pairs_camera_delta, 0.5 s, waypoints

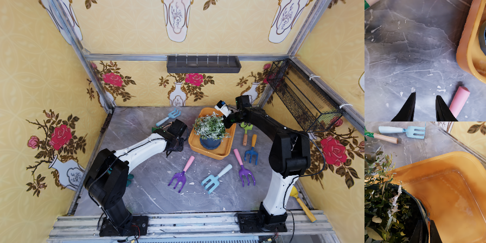R 218 -1 864, -55 16 82, 64 -55 53, 8. L -35 134 794, 9 27 96, 100 1 -10, 24. Camera 796, 0 -64 -77

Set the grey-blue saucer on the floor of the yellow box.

R: position x=+4 y=+3 z=-9 rotation rx=-0.5 ry=+0.2 rz=+0.0 grip=+22 | L: position x=+0 y=+0 z=+0 rotation rx=+0.0 ry=+0.0 rz=-0.1 grip=+1
